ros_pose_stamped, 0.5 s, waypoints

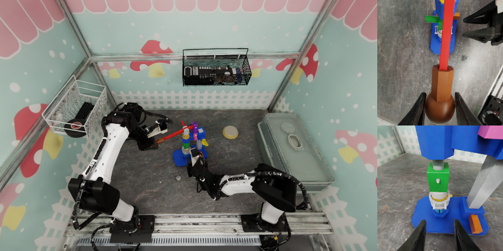R 289 28 106, 87 35 -34, 37 -93 -1, 37. L 298 207 234, 18 -38 -91, -91 -41 -1, 37. Camera -115 47 883, 63 -1 -78, -1 -100 0
right_pose: {position: {x: 0.2886, y: 0.0284, z: 0.1063}, orientation: {x: -0.804, y: -0.148, z: -0.565, w: 0.113}}
right_gripper: {position: 0.0370}
left_pose: {position: {x: 0.2981, y: 0.2072, z: 0.2342}, orientation: {x: 0.820, y: -0.530, z: 0.184, w: 0.115}}
left_gripper: {position: 0.0373}

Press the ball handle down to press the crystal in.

right_pose: {position: {x: 0.2885, y: 0.0286, z: 0.1061}, orientation: {x: -0.804, y: -0.149, z: -0.564, w: 0.113}}
right_gripper: {position: 0.0374}
left_pose: {position: {x: 0.3017, y: 0.1973, z: 0.2249}, orientation: {x: 0.813, y: -0.535, z: 0.186, w: 0.133}}
left_gripper: {position: 0.0247}
